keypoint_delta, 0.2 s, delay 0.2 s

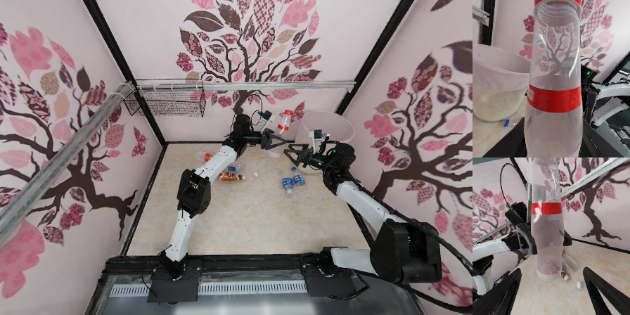R 225 477 443, -84 1 54, 49 45 75, 88. L 193 452 477, 99 -1 -11, -11 -43 -90, 51. Camera 799, 0 77 64, 100 0 0

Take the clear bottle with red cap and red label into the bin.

R457502522500501491488495490 L500504500502508516498494485
